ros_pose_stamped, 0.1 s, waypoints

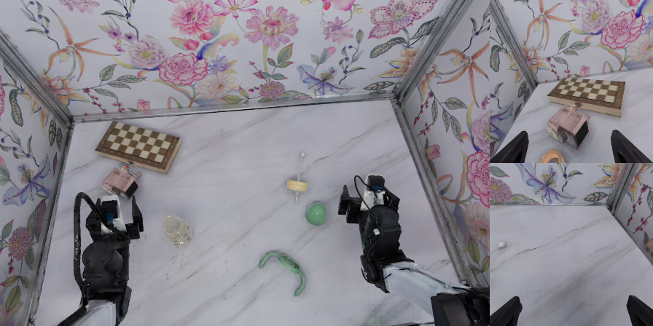R 370 -322 103, 91 -19 -36, -17 -98 10, 93. L 367 311 165, 99 13 -11, 10 -97 -23, 73. Camera 50 2 902, 47 -2 -88, -8 -100 -2
right_pose: {position: {x: 0.3699, y: -0.3220, z: 0.1029}, orientation: {x: 0.824, y: -0.044, z: 0.558, w: 0.088}}
right_gripper: {position: 0.0932}
left_pose: {position: {x: 0.3673, y: 0.3106, z: 0.1651}, orientation: {x: -0.743, y: 0.038, z: -0.657, w: 0.121}}
left_gripper: {position: 0.0733}

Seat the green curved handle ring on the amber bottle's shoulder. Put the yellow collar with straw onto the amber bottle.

right_pose: {position: {x: 0.3750, y: -0.3075, z: 0.1054}, orientation: {x: 0.861, y: -0.065, z: 0.497, w: 0.082}}
right_gripper: {position: 0.0866}
left_pose: {position: {x: 0.3648, y: 0.2930, z: 0.1646}, orientation: {x: -0.795, y: 0.074, z: -0.590, w: 0.119}}
left_gripper: {position: 0.0554}
